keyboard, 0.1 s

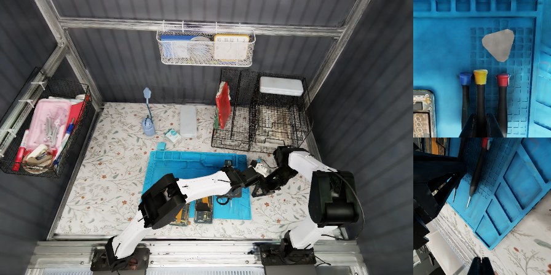R 219 852 314, -60 76 -26, 70 65 29, 0. L 109 899 351, 0 95 33, 100 1 -3, 8. Camera 932, 2 82 57, 100 -3 0

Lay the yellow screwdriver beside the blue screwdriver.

L> f4 s1 x8
